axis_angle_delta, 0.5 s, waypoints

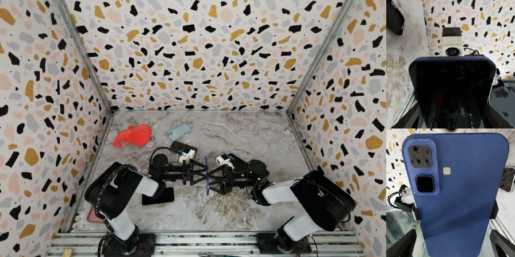R 191 -11 177, -3 100 -2, -3 -2 -100, 94. L 227 8 175, -1 -100 0, 1 0 100, 71. Camera -136 61 893, 64 -1 -77, -1 -100 1

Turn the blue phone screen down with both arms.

right position: 0.3 0.0 -0.3; rotation: -0.31 -0.25 -0.92 1.2
left position: 0.0 0.0 0.0; rotation: -0.49 -0.87 0.01 0.2; gripper: 6.1
